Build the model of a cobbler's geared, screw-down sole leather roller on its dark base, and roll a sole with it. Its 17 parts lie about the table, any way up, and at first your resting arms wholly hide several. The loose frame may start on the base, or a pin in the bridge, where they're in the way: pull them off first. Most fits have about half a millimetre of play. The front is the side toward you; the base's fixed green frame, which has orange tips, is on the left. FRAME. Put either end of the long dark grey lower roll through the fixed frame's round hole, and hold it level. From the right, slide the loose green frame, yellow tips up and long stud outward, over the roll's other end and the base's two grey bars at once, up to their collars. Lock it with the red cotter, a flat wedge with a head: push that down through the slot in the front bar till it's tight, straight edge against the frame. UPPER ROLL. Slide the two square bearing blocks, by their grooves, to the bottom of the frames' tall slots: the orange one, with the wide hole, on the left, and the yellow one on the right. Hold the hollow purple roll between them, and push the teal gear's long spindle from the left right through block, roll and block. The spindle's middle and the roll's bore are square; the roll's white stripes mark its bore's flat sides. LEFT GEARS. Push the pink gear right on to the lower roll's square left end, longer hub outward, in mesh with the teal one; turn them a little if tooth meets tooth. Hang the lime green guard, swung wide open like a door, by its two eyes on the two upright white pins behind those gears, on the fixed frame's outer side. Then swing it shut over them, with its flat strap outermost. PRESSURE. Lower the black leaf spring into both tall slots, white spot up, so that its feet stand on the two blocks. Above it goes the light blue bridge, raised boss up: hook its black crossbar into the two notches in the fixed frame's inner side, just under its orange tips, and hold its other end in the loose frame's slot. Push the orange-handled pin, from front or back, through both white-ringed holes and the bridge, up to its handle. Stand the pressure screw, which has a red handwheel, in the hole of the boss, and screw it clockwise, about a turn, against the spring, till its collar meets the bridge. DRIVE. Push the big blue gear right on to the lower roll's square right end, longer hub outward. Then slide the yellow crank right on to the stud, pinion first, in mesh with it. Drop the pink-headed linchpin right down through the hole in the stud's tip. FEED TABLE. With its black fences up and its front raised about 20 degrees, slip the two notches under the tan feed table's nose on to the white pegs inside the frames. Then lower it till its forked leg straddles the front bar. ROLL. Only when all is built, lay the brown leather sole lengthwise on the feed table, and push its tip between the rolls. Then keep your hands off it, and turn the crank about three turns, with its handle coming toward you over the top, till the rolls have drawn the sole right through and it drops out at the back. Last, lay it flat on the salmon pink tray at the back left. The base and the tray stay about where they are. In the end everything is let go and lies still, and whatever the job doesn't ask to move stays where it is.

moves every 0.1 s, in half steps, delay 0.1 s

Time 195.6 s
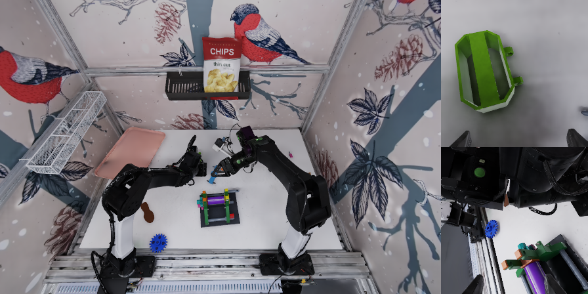C551 R496669356418555484529565571047 L473714399504568573600500495081

L449488575533454506500
L459486555525468504500
L466480539519478503500
L471472525515482501500
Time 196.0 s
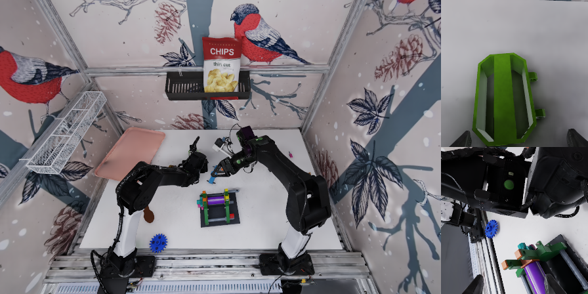C551 R496669356418555484529565571047 L470716406489559580599503512081

L477472522513484500500
L478474520511486501500
L477476517510486503500
L481480515508488502500
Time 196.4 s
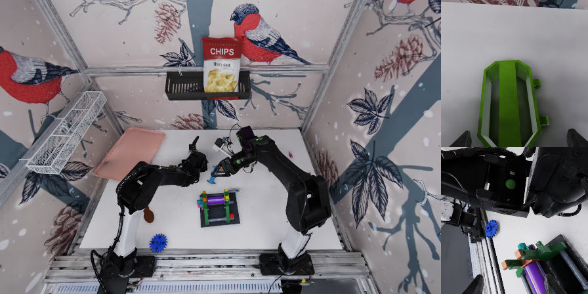C551 R496669356418555484529565571047 L469715408486557581599503515081

L486488509505492503500
L492496503
hold
hold
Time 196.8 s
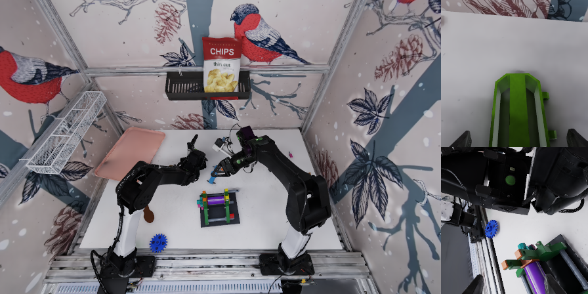C551 R496669356418555484529565571047 L467712410482554582598503519081

hold
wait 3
L500512513
L499518522498502499500
L499520527
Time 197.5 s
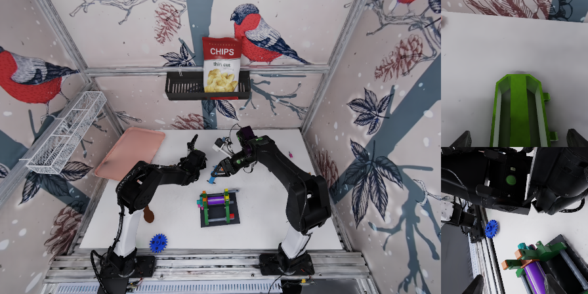C551 R496669356418555484529565571047 L467713410482553582598503520081

L500518525
L504512522
L508510520499506497500
L507510517499506497500
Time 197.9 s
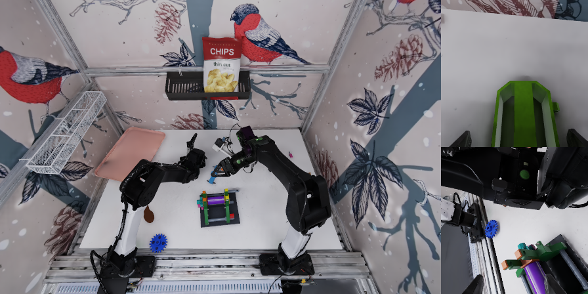C551 R496669356418555484529565571047 L465716414480554582598503521081

L506510514498506499500
L506510514
L508510515
L508508511
